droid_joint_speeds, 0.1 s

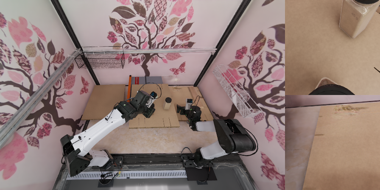R joints 0 92 23 46 -3 4, 397 -299 92, 92 4 -38, 1 -100 -8, 92. L joints -46 83 80 -43 1 0, 274 10 263, 47 -51 -72, -74 -68 0, 55. Camera -58 63 800, 64 0 -77, -2 -100 -1

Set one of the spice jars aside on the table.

[0.00, 0.00, 0.00, 0.00, 0.00, 0.00, 0.00, 0.02, -0.08, -0.08, -0.03, -0.06, -0.06, 0.67]
